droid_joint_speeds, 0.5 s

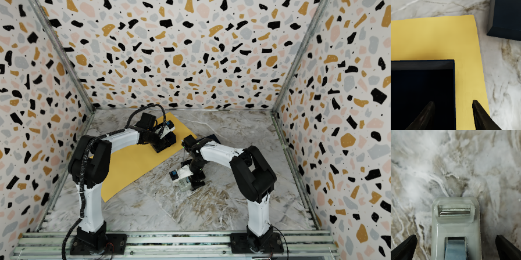R joints 38 111 74 -49 -19 -76, 254 -37 31, -15 30 -94, 91 41 -1, 92. L joints -20 119 82 -19 20 28, 458 81 52, 37 -50 -78, -80 -60 0, 47. Camera -145 -44 875, 64 -3 -77, -1 -100 2

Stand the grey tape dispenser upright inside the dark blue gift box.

[0.00, -0.01, 0.01, -0.02, 0.00, 0.00, 0.57, 0.00, -0.03, 0.03, -0.04, 0.01, 0.00, 1.00]
